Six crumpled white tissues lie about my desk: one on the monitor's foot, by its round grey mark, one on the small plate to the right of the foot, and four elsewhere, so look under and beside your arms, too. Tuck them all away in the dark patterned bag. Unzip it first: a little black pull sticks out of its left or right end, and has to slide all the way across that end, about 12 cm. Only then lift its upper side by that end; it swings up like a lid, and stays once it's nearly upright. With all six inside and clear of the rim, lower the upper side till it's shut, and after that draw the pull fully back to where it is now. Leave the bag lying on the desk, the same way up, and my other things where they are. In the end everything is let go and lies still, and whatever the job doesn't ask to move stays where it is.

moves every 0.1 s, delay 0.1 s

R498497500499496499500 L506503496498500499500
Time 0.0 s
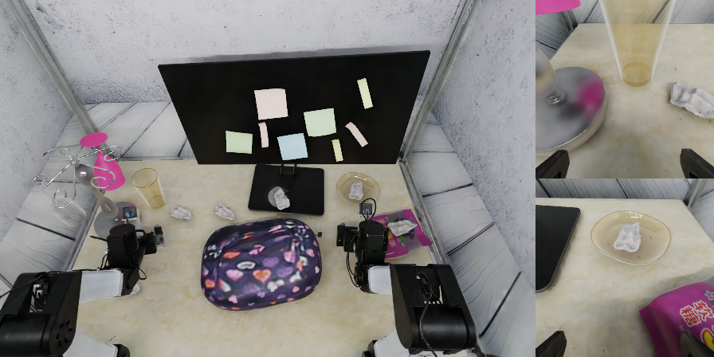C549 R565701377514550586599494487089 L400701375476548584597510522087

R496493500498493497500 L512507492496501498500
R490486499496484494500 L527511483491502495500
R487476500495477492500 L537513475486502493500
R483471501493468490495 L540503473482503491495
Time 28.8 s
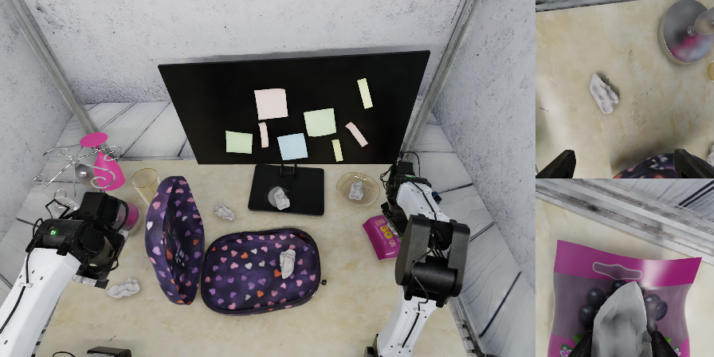C549 R599701376532594510532499405043 L400672333472594519518486597077

L498561499488480497500
L498552499490482498500
L499538499494486499500
L499528496496489500500
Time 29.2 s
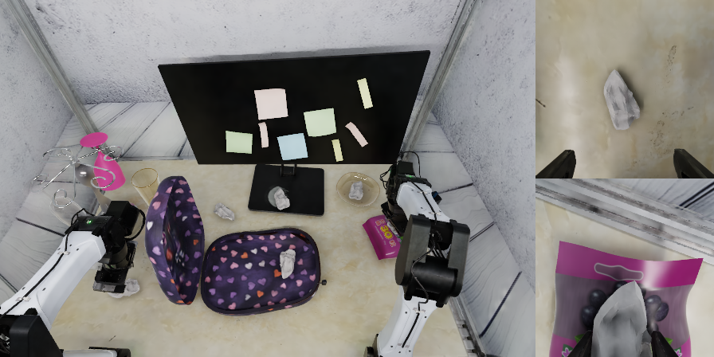C549 R599701376532594511532500405043 L399692334473596498499502600077

L500516495498493500500
L500509494498496500500
L500505493
L500505492
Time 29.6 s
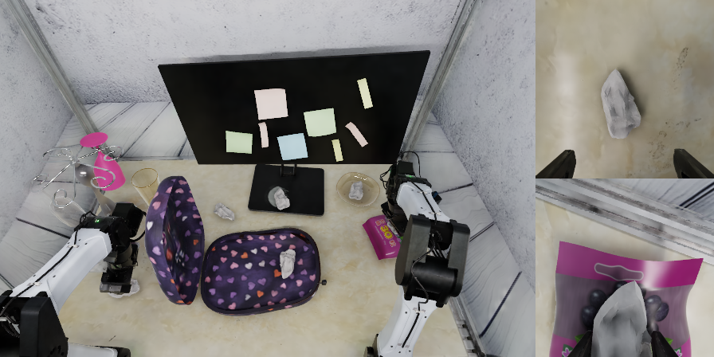C549 R599701376532594511532500405043 L399696335473596496493502600077

L500505491
L500505491
L500504492
L500502494
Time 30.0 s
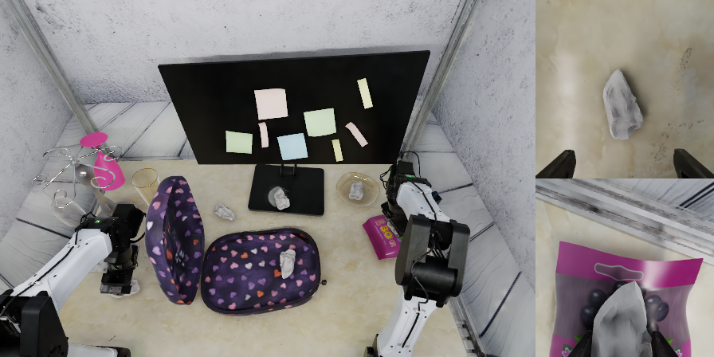C549 R599701376532594511532500405043 L399697334473596495492503600077

L500501496
L500501496
L500500496
L500500498
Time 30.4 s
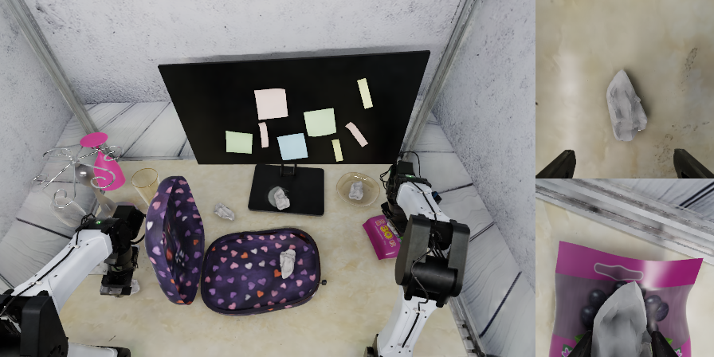C549 R599701376532594511532500405043 L399697333473596494492504600077

hold
hold
hold
R500493500 L496509500
R500488500 L492519500501501501500
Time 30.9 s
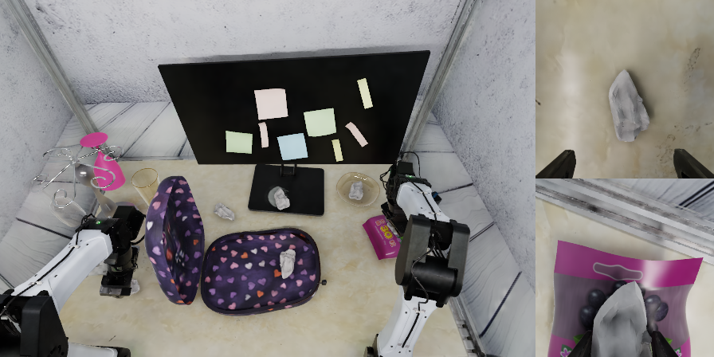C549 R599701376532594511532500405043 L399698332473596493491505599077

R499483500 L489528501
R499478501 L488532506503503502500
R494476502501497499500 L489530511504503502500
R489477501501495499500 L490529513504503502500
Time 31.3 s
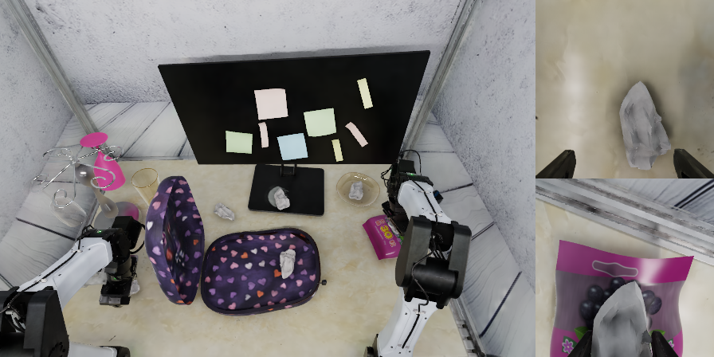C549 R599698376532594510532499405043 L396706329473596489490508599077

R473479498500489499500 L492520515505503502500
R458479497499484499500 L493513514505503503500
R437482495499475499500 L495507512504503503495
R426486489497471498500 L496506509503502502495
